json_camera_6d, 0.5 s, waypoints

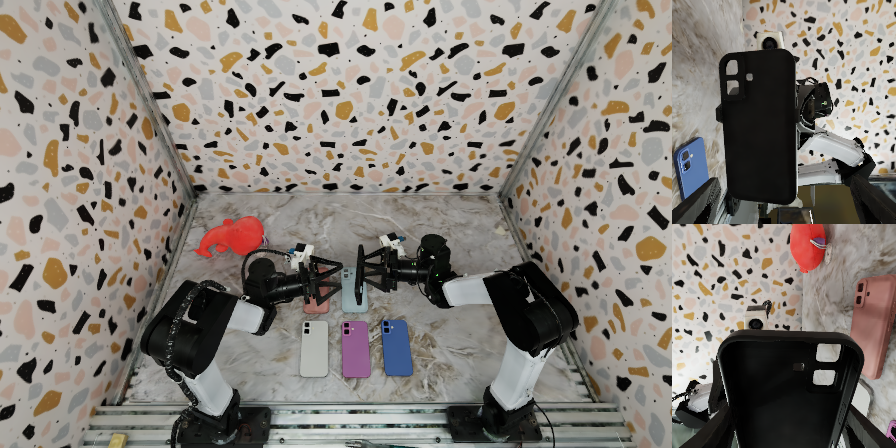R 71 117 869, -98 -2 18, 12 66 75, 74. L 2 130 823, 97 -18 16, 1 -65 -76, 93. Camera 893, 1 -64 -77
{"right": {"position": [0.071, 0.117, 0.869], "rotation": [0.126, -0.755, 0.643, 0.122, 0.655, 0.746], "gripper": 0.074}, "left": {"position": [0.002, 0.130, 0.823], "rotation": [-0.237, -0.742, 0.627, 0.007, -0.647, -0.763], "gripper": 0.093}}

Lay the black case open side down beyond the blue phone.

{"right": {"position": [0.059, 0.102, 0.846], "rotation": [-0.007, -0.762, 0.648, -0.003, 0.648, 0.762], "gripper": 0.068}, "left": {"position": [0.002, 0.130, 0.824], "rotation": [-0.234, -0.745, 0.624, 0.003, -0.643, -0.766], "gripper": 0.094}}
